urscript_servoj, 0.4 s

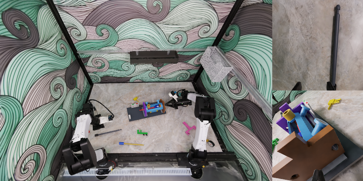R joints -6 131 89 -58 -69 -70, 408 -191 71, 4 94 -35, 86 -22 -47, 0. L joints 19 74 51 -61 14 94, 222 331 99, 18 -22 -96, -96 -24 -12, 36. Camera -114 61 905, 64 1 -77, -1 -100 -2
servoj([-0.1080, 2.2907, 1.5509, -1.0107, -1.2109, -1.2248]) # right
rq_move(255) # right
servoj([0.3236, 1.2997, 0.8823, -1.0560, 0.2513, 1.6476]) # left
rq_move(158) # left

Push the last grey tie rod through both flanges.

servoj([0.5113, 1.3196, 0.8439, -1.1233, 0.1707, 1.8585]) # left
